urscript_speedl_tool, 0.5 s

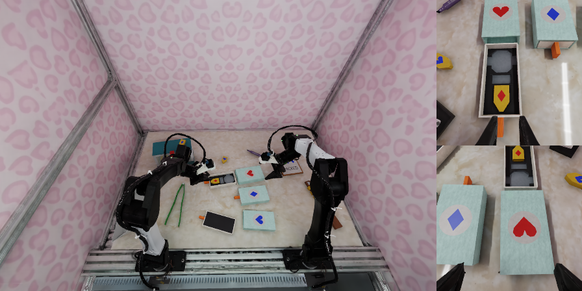R 234 803 498, -68 73 -11, -16 0 99, 91. L -56 803 456, 70 70 13, 16 2 -99, 23. Camera 893, 0 77 64, 100 0 0

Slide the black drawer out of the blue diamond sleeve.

speedl(in_tool([-0.018, -0.114, 0.032, -0.03, 0.00, 0.03]), a=5) # right
rq_move(0) # right
speedl(in_tool([0.066, 0.089, 0.082, -0.03, 0.01, 0.02]), a=5) # left
rq_move(170) # left
